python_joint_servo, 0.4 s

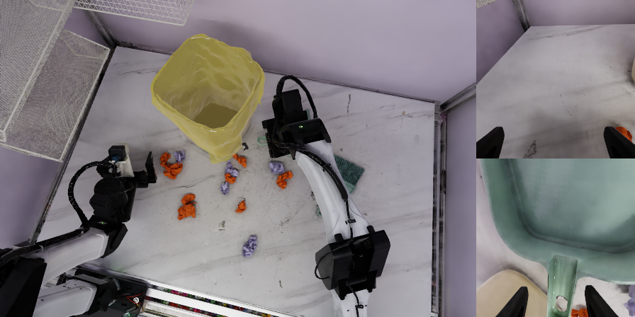R joints 25 145 132 -57 -7 87, 508 -36 48, 26 24 -94, -83 -44 -34, 56. L joints -2 93 16 51 -19 0, 361 341 62, 87 27 -42, 24 -96 -12, 93. Camera 234 1 770, 25 6 -97, 22 -98 0
right.servo_j([0.445, 2.533, 2.301, -0.994, -0.121, 1.521])
right.gripper.move(0.056)
left.servo_j([-0.035, 1.622, 0.278, 0.890, -0.329, -0.006])
left.gripper.move(0.093)

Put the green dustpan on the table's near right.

right.servo_j([0.444, 2.529, 2.269, -0.965, -0.102, 1.518])
right.gripper.move(0.044)
